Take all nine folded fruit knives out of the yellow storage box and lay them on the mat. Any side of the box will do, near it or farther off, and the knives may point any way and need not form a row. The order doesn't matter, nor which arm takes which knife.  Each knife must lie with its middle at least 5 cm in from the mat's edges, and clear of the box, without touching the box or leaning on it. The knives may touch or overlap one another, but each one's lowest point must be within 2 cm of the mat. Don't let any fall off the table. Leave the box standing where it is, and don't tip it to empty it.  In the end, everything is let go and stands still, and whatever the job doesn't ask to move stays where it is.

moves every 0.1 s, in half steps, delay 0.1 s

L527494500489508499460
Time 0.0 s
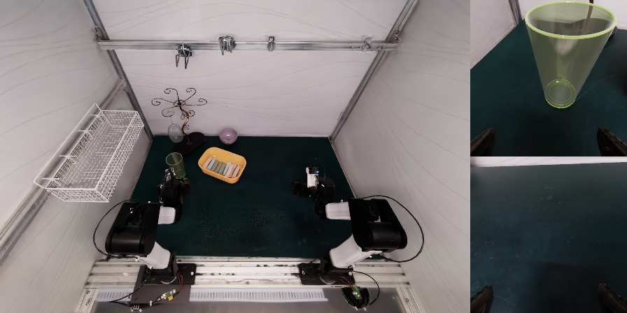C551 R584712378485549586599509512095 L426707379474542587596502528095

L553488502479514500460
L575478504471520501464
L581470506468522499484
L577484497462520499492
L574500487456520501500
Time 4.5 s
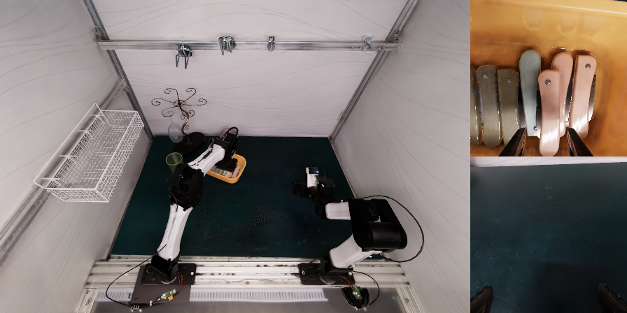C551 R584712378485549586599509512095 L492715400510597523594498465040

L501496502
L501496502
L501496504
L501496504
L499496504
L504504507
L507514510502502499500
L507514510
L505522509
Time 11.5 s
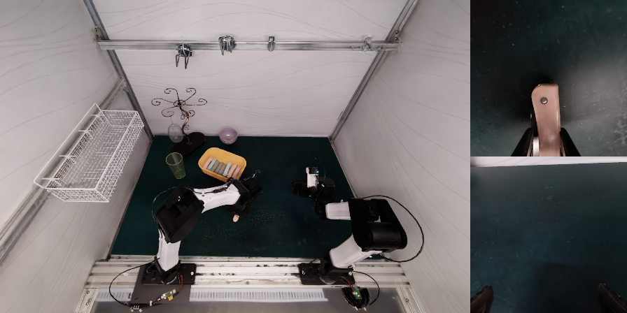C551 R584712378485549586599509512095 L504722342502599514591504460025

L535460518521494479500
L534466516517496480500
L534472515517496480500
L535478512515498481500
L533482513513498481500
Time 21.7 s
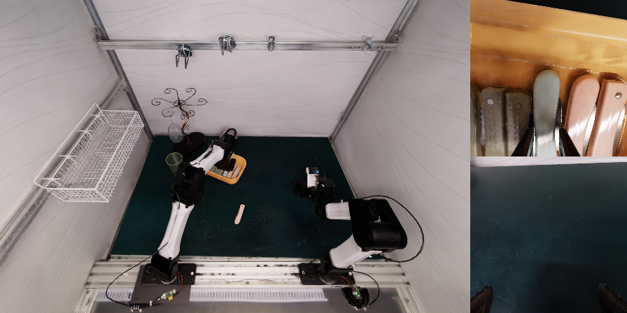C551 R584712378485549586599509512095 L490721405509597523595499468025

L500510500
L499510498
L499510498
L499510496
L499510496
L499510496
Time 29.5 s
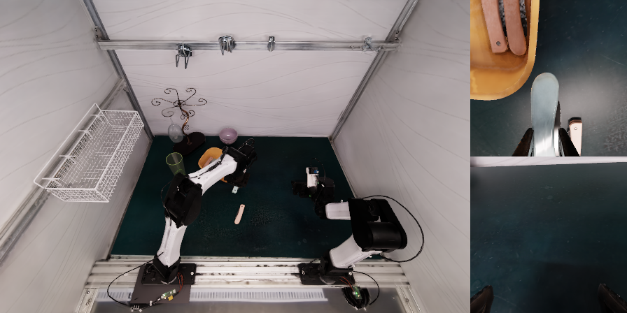C551 R584712378485549586599509512095 L504704367505599514593500463024

L539450437519496488500
L540458439519496488500
L539472444519496488500
L540482448519496486500
L538492455519496486500
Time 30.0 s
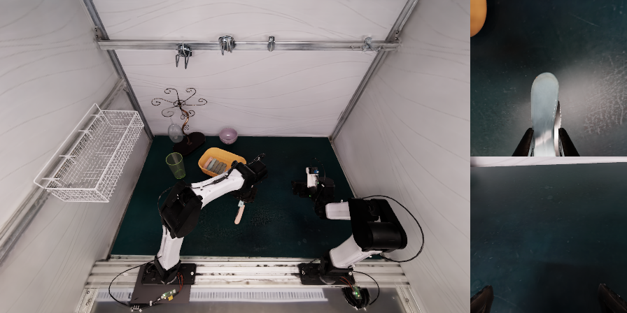C551 R584712378485549586599509512095 L511708349504599515592502461024

L538498461519496486500
L542498466518496484500
L541496470517496482500
L537484484517496482500
L532484496517496482500
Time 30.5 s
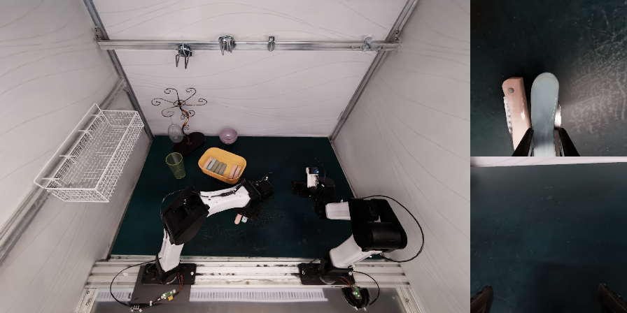C551 R584712378485549586599509512095 L514717338503599515592503460024

L530482507518496484500
L526486509516496484500
L523486507515496487500
L521486508513498488500
L519482509513498489500
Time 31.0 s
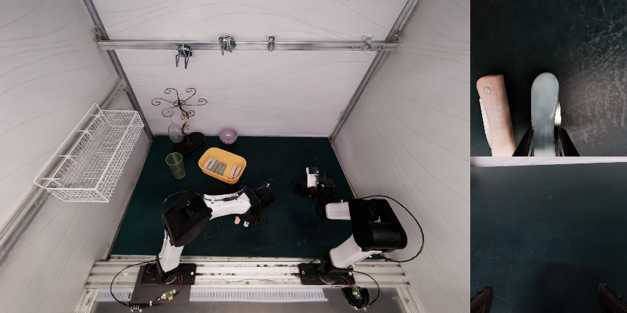C551 R584712378485549586599509512095 L516722336506598518592501462024

L518482511512498490500
L516486512512498490500
L516490512510500491500
L516494510510500491500
L518496509508500491500
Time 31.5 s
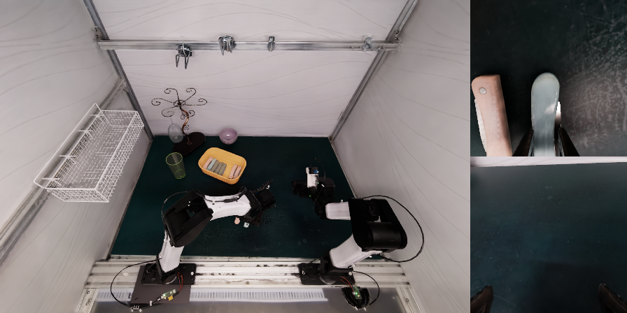C551 R584712378485549586599509512095 L516723336506598519593502462024

L518496509508500491500
L518494511508500491500
L518494511508500491500
L518494511508500491500
L518494509508500491500
L518494511508500491500
L518494511508500491500
L518494511508500491500
L518494509508500491500
L518494509508500491500
L518494511508500491500
L518494511508500491500
L518494511508500491500
L518494509508500491514
L518494509508500491512
L516494510508500491508
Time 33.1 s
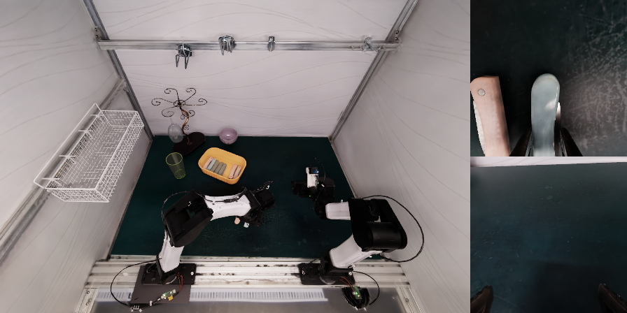C551 R584712378485549586599509512095 L517723336507598520593501463032

L511488507506500494500
L506488505505500496500
L503488501
L496462508
L490438516
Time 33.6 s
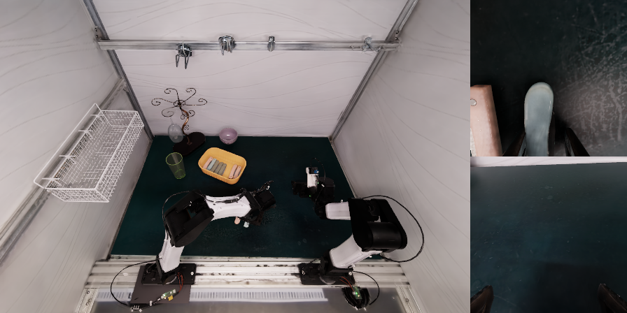C551 R584712378485549586599509512095 L518724337510597522593499462036

L480420531
L476404545504502499500
L466402559504500501500
L460410559503502503500
L454422554502504508500
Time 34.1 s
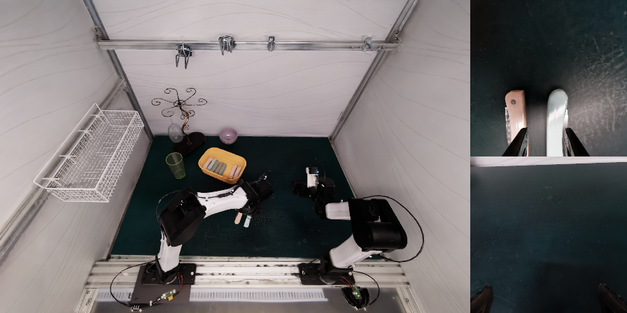C551 R584712378485549586599509512095 L515713345509597524594500465036

L450428553503504510500
L447434559505504509500
L446440561505504509500
L443452566505506509500
L444460568505506509500
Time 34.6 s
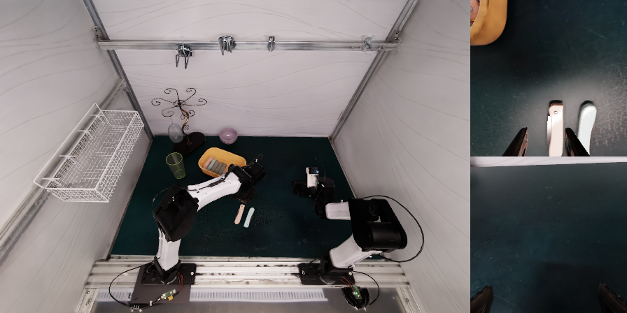C551 R584712378485549586599509512095 L506704357504597525594505466036

L446472569505506509500
L446482569503506510500
L449492571502506512500
L447498571502506512500
L447498571502506512500
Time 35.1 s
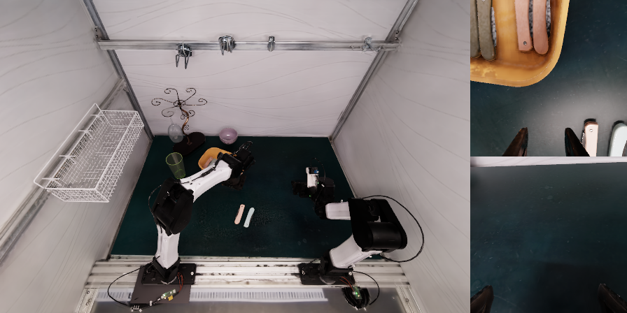C551 R584712378485549586599509512095 L497702370500596528594510466036

L449494571501506510500
L449490572503504510500
L449492572503504510500
L447494571501504510500
L447496571502504512500
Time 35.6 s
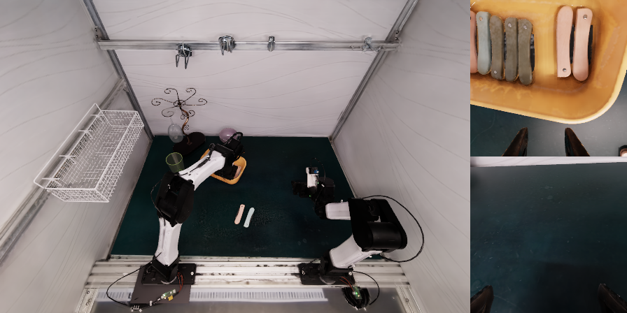C551 R584712378485549586599509512095 L487702384495595530593515467036

L447498571502504512500
L446500569502506512500
L446504569501506510500
L446508569500504508500
L446514569498504507500
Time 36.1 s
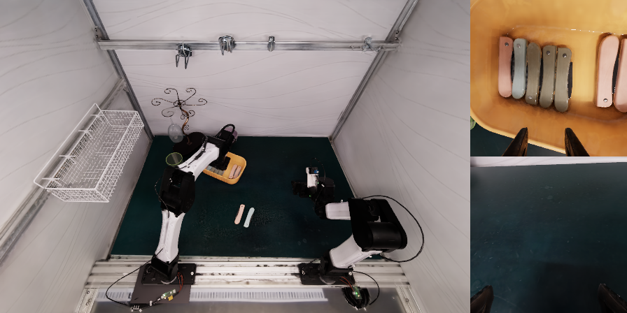C551 R584712378485549586599509512095 L477703398490594532592521468036

L448518567497504505500
L461514544497506503500
L467516535497506503500
L475514533498506501500
L477514539
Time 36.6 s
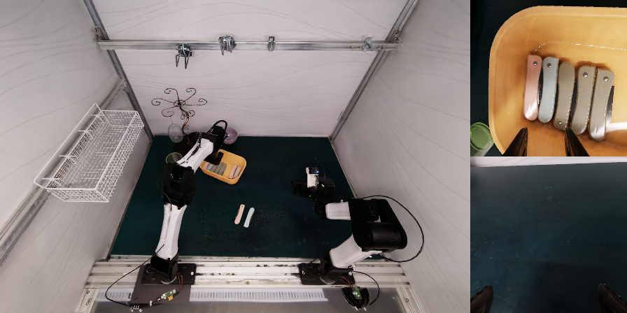C551 R584712378485549586599509512095 L469707409487594532592523468036

L478514530
L484518522
L493516519
L499518517
L499518517
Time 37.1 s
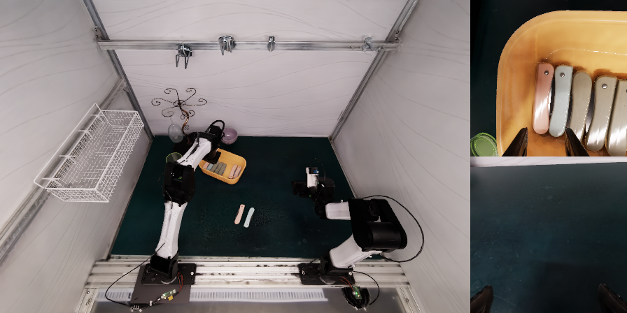C551 R584712378485549586599509512095 L466711412486594531591524467036

L497520516
L494524514
L492528513
L492528509
L494524506
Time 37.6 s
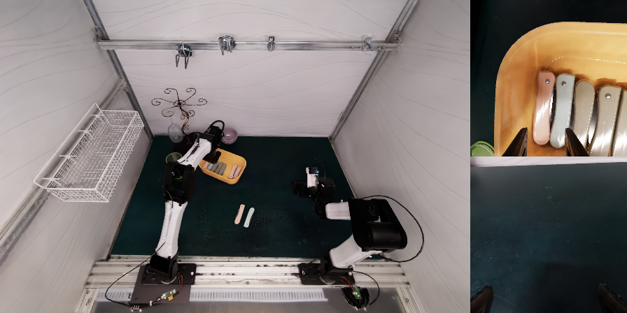C551 R584712378485549586599509512095 L465712414487593533591524467036

L497518503
L497514503
L497514503
L496514501
L496512501
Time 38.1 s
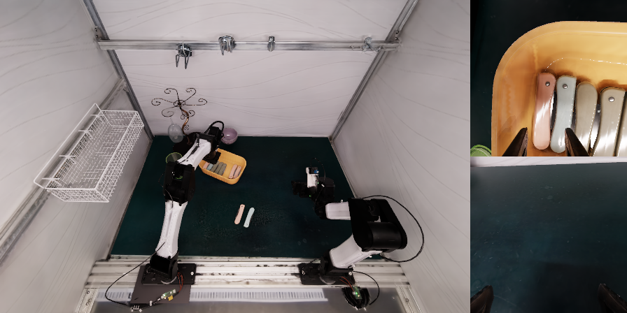C551 R584712378485549586599509512095 L465713415488594533591524467036

L498510501
L500504500
hold
hold
hold
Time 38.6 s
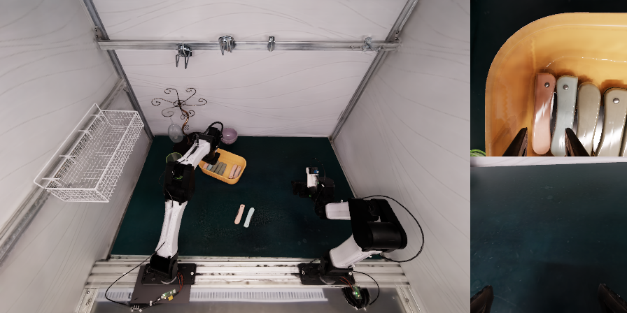C551 R584712378485549586599509512095 L464715415489594532591522466036

L495506504500502500494
L489514505500504500494
L485520505500506500491
L484522503500506500494
L489516505
L496502508
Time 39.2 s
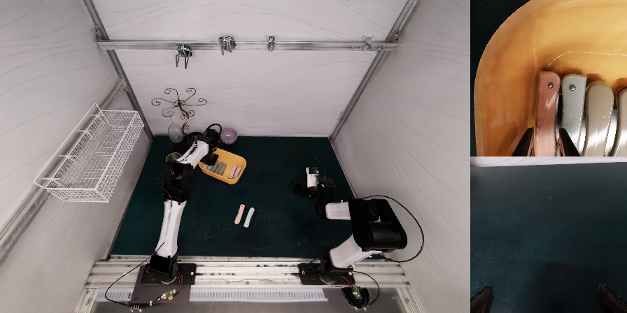C551 R584712378485549586599509512095 L462719415489595531590522463025

L500494508
L501496504
hold
hold
L500496500
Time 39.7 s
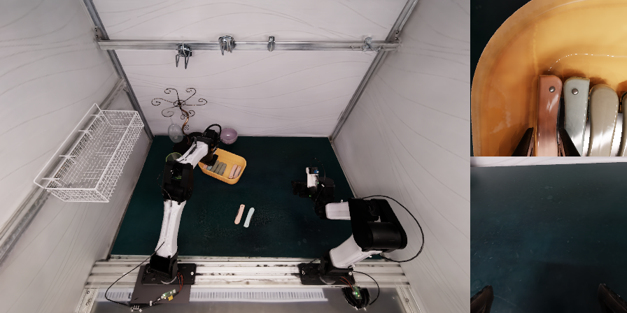C551 R584712378485549586599509512095 L462720416490594532590522462025

L501496502
L501496502
L500496500
L498496501
L498500501
L499504503
L499508503
L496512501
L498510501
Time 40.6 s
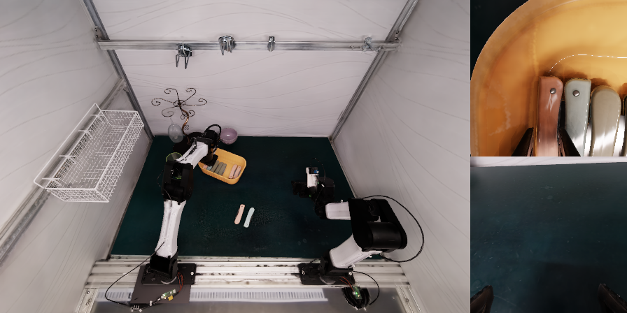C551 R584712378485549586599509512095 L462720416490594532590522463025

L497508499
L497508499
L497506499
L497506499
L497508497
L497506499
L497506499
L497506497
L497506497
L497506497
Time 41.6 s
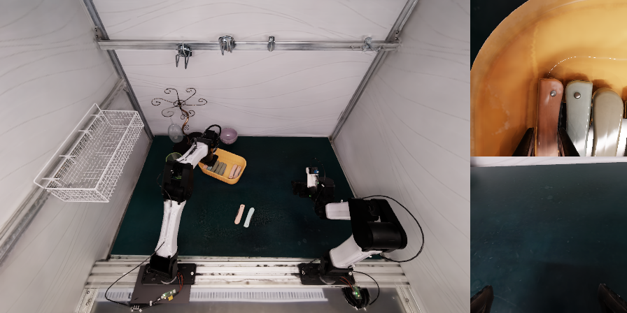C551 R584712378485549586599509512095 L462721416490594533590522463024

L497506497
L497506497
L497504497498500501494
L497504499498500501494
L497502499498500501488
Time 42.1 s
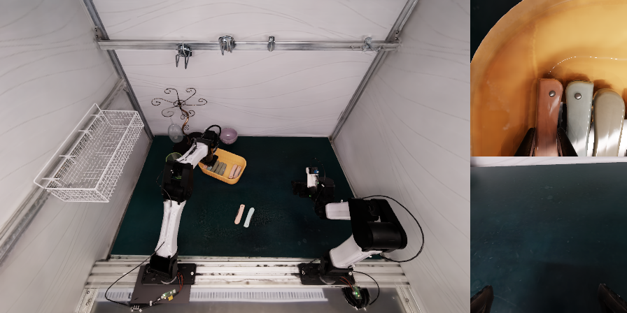C551 R584712378485549586599509512095 L462721416490594533590522463021

L499502498498500501489
L499500498498500501489
L499502498498500501494
L499502498498500501494
L499500498498500501494
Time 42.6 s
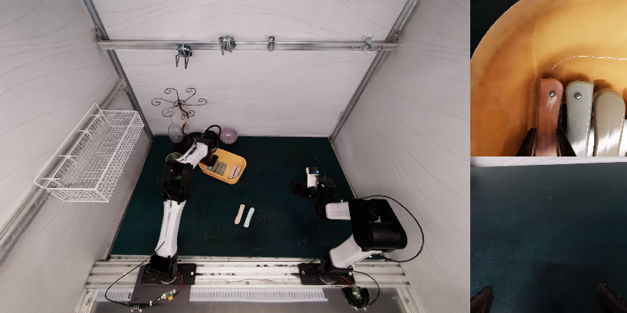C551 R584712378485549586599509512095 L462721416491594533590522463020

L499500498498500501504
hold
hold
hold
hold
hold
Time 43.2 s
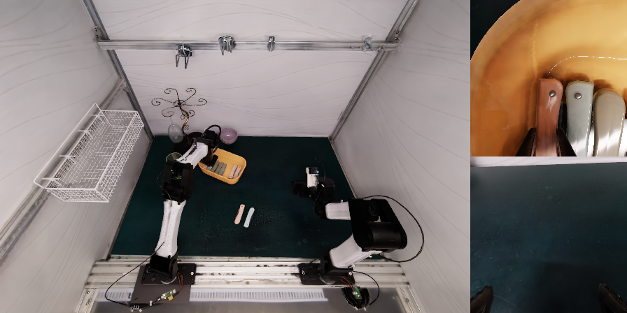C551 R584712378485549586599509512095 L462721416491594533590522462020

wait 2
L509480503
L516462505
L528446504
L540436502
L544430499
